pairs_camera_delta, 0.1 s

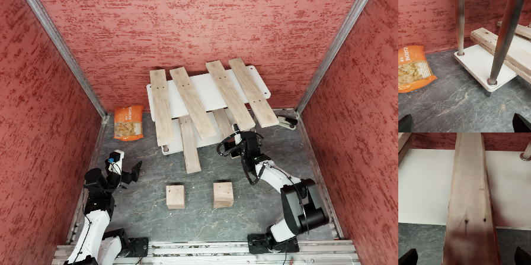R 166 39 1013, -24 -33 91, 95 -26 15, 92. L -293 119 908, 35 -60 72, 93 28 -22, 93. Camera 1005, -2 -56 -83

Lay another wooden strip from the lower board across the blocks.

R: position x=+2 y=-1 z=+6 rotation rx=+0.1 ry=+0.3 rz=+0.5 grip=+1 | L: position x=+0 y=+0 z=+0 rotation rx=+0.1 ry=+0.0 rz=+0.0 grip=+1
